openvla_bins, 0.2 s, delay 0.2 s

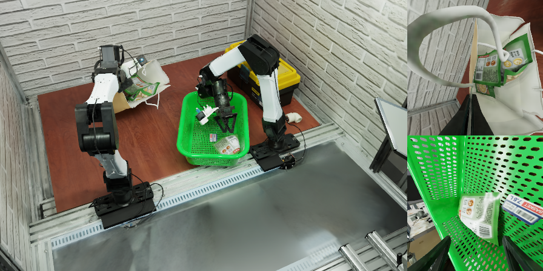R 94 -24 1363, 19 98 7, -20 -3 98, 85. L -305 -223 1299, -5 -17 98, 55 82 17, 2. Camera 1025, 0 -70 -71

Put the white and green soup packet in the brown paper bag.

129 130 130 128 128 128 247 128 128 128 128 128 128 0
